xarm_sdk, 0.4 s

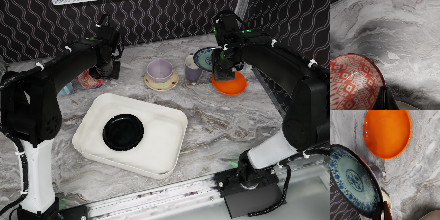R 351 -306 164, 46 -12 -88, -86 17 -47, 4. L 476 93 108, 47 9 -88, -23 -95 -22, 4. Camera -128 1 723, 54 -13 -84, -23 -97 0
right.set_servo_cartesian([350.6, -305.6, 164.0, -151.8, -1.2, -101.9])
right.set_gripper_position(34)
left.set_servo_cartesian([476.5, 93.1, 108.3, -166.1, -24.9, -19.6])
left.set_gripper_position(40)

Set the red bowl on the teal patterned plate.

right.set_servo_cartesian([385.6, -255.6, 195.3, -146.0, -0.2, -99.6])
right.set_gripper_position(0)
left.set_servo_cartesian([482.0, 108.2, 158.2, -165.3, -28.2, -20.5])
left.set_gripper_position(0)
